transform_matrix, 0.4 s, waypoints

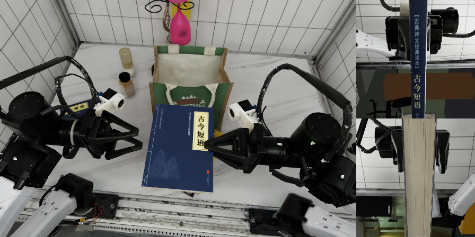R 69 -43 333, -1 100 0, 0 0 -100, 9. L 74 112 330, -1 -100 0, 0 0 100, 49. Camera -137 5 742, 54 5 -84, 9 -100 1
right matrix: 1.000 -0.002 -0.009 0.069 0.009 0.002 1.000 -0.043 -0.002 -1.000 0.002 0.333; gripper: 0.009
left matrix: 1.000 0.005 -0.006 0.074 -0.006 -0.001 -1.000 0.112 -0.005 1.000 -0.001 0.330; gripper: 0.049

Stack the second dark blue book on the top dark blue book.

right matrix: 1.000 -0.005 -0.002 0.069 0.002 -0.004 1.000 -0.043 -0.005 -1.000 -0.004 0.331; gripper: 0.000
left gripper: 0.050
